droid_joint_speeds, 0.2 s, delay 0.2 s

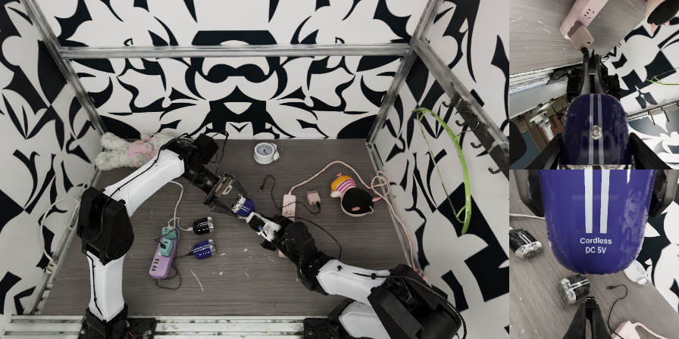R joints 38 71 16 39 3 -33, 285 -89 140, 78 56 -27, 61 -58 55, 8. L joints -28 118 106 -70 62 -60, 284 -28 215, -40 -80 -45, 60 -60 53, 57. Camera -132 -67 891, 63 0 -78, 0 -100 0

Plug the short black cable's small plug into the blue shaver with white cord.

[0.02, -0.01, 0.04, -0.05, 0.02, 0.01, 1.00, 0.00, 0.00, 0.00, 0.00, 0.00, 0.00, 0.84]
